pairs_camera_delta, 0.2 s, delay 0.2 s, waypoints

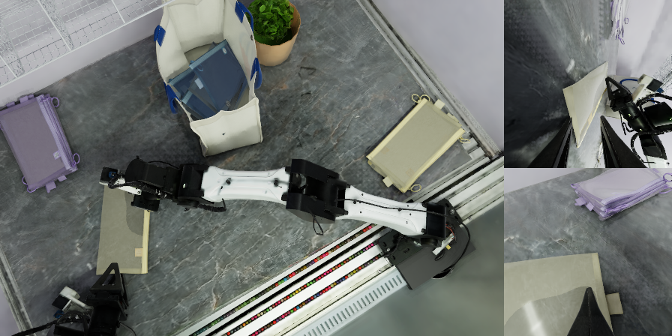R -294 50 1015, -74 7 67, 14 -95 26, 0. L -308 239 956, 0 -74 67, 2 -67 -74, 38. Camera 1010, 0 -26 -97

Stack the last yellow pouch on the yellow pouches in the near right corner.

R: position x=+4 y=+3 z=+11 rotation rx=+0.2 ry=+1.3 rz=-0.3 | L: position x=+2 y=-10 z=+10 rotation rx=-1.6 ry=+1.7 rz=-1.1 grip=+1
